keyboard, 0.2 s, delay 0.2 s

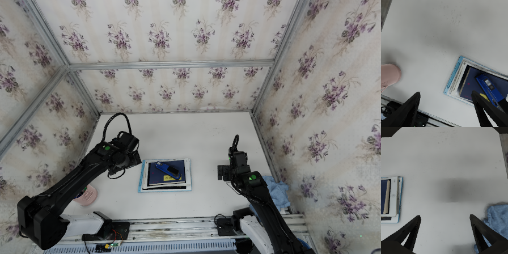R 195 763 354, -2 83 56, 100 0 3, 89. L -303 732 371, -17 93 33, 90 0 45, 89. Camera 894, 0 77 63, 100 -1 0

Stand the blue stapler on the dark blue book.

esc
